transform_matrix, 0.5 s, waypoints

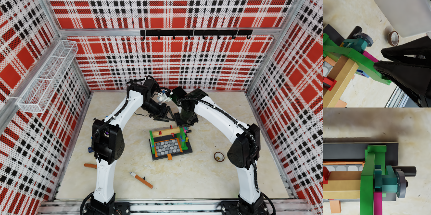R 352 -53 169, 16 2 -99, 19 -98 1, 14. L 362 19 206, -16 -74 -65, -41 -55 73, 42. Camera -121 64 886, 64 -1 -77, -1 -100 0
right matrix: 0.968 0.192 0.162 0.352 0.191 -0.981 0.022 -0.053 0.163 0.010 -0.987 0.169; gripper: 0.014
left matrix: 0.898 -0.411 -0.160 0.362 -0.384 -0.548 -0.743 0.019 0.217 0.728 -0.650 0.206; gripper: 0.042

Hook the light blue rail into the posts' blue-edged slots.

right matrix: 0.970 0.190 0.154 0.342 0.190 -0.982 0.016 -0.055 0.154 0.014 -0.988 0.200
left matrix: 0.898 -0.410 -0.161 0.362 -0.384 -0.549 -0.742 0.019 0.216 0.728 -0.650 0.206; gripper: 0.043
